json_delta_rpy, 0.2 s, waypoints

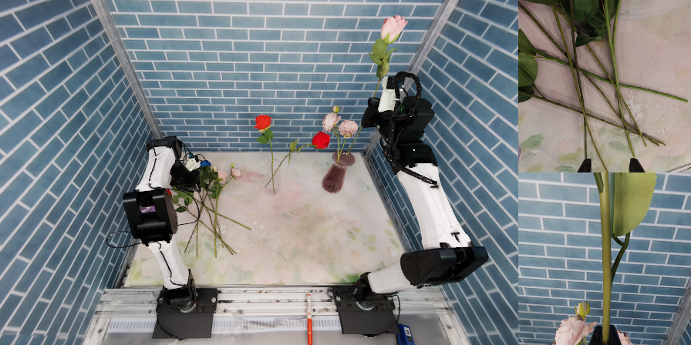R 459 -298 518, 100 1 0, 1 -100 8, 4. L 362 314 177, 3 -27 -96, -13 -95 27, 26. Camera -145 73 876, 65 -2 -76, -1 -100 1

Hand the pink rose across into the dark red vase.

{"right": {"position": {"x": 22.0, "y": -5.7, "z": 5.4}, "rotation": {"roll": -1.1, "pitch": -2.2, "yaw": -0.9}, "grip": 0.00}, "left": {"position": {"x": 7.4, "y": 20.5, "z": -27.8}, "rotation": {"roll": 4.9, "pitch": 2.9, "yaw": 5.2}}}
